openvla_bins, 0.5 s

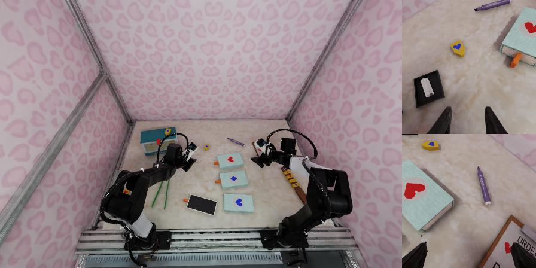R 320 108 953, -54 -6 84, 63 -70 35, 92. L -49 136 941, 53 -6 84, 69 61 -39, 38. Camera 893, 0 -64 -77

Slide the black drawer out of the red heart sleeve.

106 127 134 112 91 70 255 184 134 140 109 162 186 89
